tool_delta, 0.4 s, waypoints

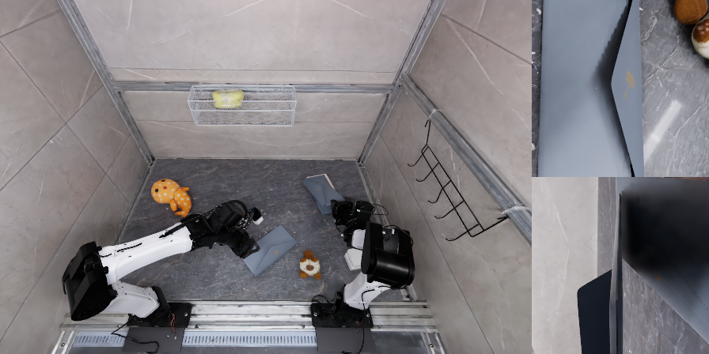R 298 801 544, -24 36 90, 7 93 -36, 5. L -43 746 334, 56 81 17, 60 -26 -75, 58. Camera 894, 1 76 65, 100 -1 0

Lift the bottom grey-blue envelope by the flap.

R502509507502500499495 L499499573487503491490
